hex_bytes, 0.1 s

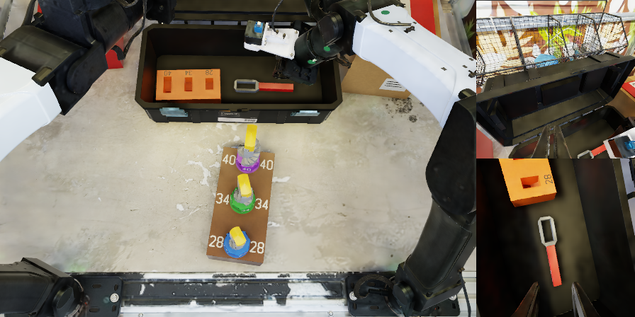R 98 605 426, -38 89 27, 21 -20 96, 29. L -93 378 442, 38 24 89, 92 -1 -39, 5. Camera 721, 2 94 35, 100 -2 0

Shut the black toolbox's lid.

89C85871474988E8DFBF386A7BC8D783D80C7F6FFF
